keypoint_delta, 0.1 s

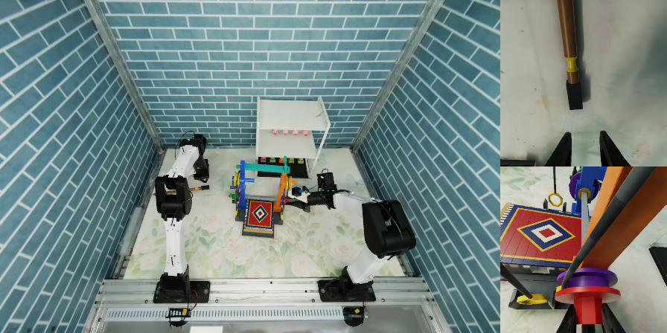R 173 808 461, -85 49 19, 9 -22 97, 24. L -218 817 590, 4 100 7, -14 -6 99, 28. Camera 892, 0 78 63, 100 0 0

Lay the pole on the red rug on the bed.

R500500500502495523498505477 L494508498491503489495497480
